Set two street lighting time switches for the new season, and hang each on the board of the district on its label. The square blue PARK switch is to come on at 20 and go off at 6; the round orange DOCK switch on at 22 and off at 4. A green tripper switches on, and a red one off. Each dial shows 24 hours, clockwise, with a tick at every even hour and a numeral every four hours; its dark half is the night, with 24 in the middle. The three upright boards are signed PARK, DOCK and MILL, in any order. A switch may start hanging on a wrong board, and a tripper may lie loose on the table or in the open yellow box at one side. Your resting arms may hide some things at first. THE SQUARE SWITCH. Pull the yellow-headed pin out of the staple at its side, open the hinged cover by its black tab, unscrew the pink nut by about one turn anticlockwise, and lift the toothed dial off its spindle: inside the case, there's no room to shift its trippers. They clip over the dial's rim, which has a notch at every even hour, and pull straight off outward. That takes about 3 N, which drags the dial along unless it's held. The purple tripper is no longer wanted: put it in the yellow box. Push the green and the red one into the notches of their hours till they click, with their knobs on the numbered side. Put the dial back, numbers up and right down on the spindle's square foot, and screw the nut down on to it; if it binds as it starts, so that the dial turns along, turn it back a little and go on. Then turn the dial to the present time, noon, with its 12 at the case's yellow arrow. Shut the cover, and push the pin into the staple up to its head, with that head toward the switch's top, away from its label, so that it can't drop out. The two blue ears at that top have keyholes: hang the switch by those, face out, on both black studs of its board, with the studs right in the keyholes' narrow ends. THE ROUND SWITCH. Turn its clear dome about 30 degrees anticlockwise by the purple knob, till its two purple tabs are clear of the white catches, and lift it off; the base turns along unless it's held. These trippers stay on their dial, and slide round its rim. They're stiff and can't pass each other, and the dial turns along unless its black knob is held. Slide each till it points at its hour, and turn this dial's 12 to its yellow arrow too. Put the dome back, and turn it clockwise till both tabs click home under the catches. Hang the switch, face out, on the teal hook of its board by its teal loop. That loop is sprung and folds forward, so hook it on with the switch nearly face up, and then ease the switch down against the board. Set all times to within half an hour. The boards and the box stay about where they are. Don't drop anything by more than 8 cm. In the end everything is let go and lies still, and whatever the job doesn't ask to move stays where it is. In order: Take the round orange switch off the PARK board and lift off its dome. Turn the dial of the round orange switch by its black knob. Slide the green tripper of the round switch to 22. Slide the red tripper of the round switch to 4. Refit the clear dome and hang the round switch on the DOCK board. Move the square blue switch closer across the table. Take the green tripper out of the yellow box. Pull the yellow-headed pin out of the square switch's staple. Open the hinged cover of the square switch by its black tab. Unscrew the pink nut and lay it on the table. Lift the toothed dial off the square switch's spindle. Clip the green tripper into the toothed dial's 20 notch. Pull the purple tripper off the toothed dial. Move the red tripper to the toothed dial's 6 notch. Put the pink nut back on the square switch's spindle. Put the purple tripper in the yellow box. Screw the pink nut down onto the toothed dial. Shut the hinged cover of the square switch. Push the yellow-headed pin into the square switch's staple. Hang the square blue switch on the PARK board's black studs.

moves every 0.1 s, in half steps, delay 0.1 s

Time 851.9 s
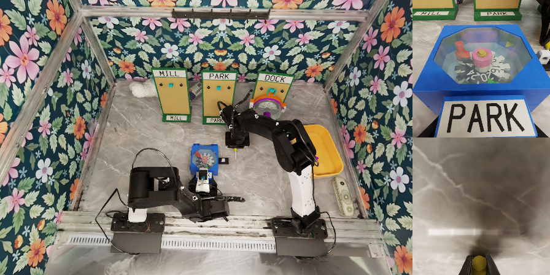C559 R534747382501600508600499497013 L498740346505537593600502494067

R500498500500500500494
R500498500500500500494
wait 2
R497470500
R496442502497500503490
R493416505
R489396509502500507490
